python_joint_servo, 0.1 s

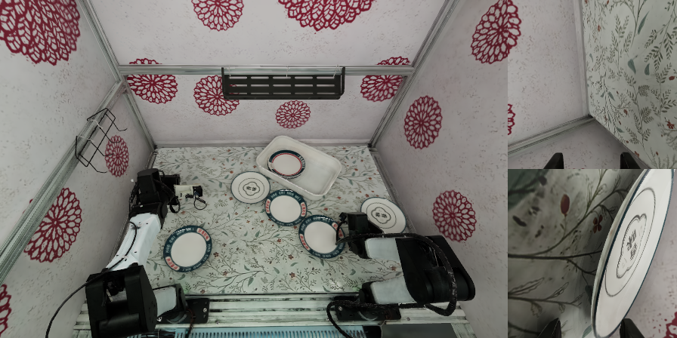R joints 3 83 15 12 44 -51, 257 -406 26, 47 -66 -58, 40 -42 81, 37. L joints 11 73 46 -7 12 98, 383 335 193, 85 -8 -52, -52 5 -86, 37. Camera -132 63 881, 64 -1 -77, -1 -100 0
right.servo_j([0.050, 1.450, 0.270, 0.202, 0.761, -0.888])
right.gripper.move(0.037)
left.servo_j([0.186, 1.266, 0.802, -0.114, 0.215, 1.713])
left.gripper.move(0.037)

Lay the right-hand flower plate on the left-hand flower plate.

right.servo_j([-0.033, 1.537, 0.300, 0.365, 0.675, -0.994])
right.gripper.move(0.038)
left.gripper.move(0.038)
